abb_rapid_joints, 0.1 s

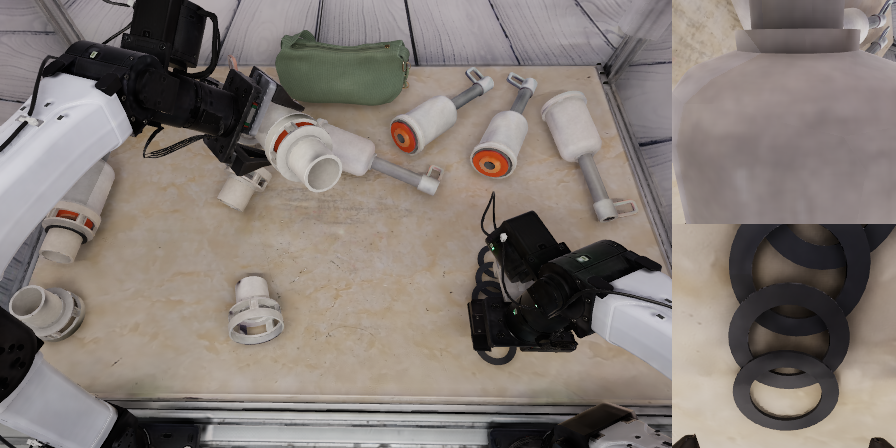R joints 23 70 38 -58 0 23, 157 -238 52, -1 0 -100, 0 -100 0, 78. L joints -17 101 92 -48 35 -71, 392 88 231, 28 -68 -68, 57 -45 68, 72. Camera 5 1 695, 47 2 -88, 1 -100 -1
T_ROB_R: MoveAbsJ [23.1,70.5,38.1,-58.4,0.4,22.7], vmax, fine, tool0;
T_ROB_R: g_MoveTo 78.1;
T_ROB_L: MoveAbsJ [-16.6,100.6,91.9,-47.6,34.9,-71.1], vmax, fine, tool0;
T_ROB_L: g_MoveTo 72.0;

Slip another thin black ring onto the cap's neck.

T_ROB_R: MoveAbsJ [22.6,73.7,32.1,-47.7,0.4,22.2], vmax, fine, tool0;
T_ROB_L: g_MoveTo 54.2;
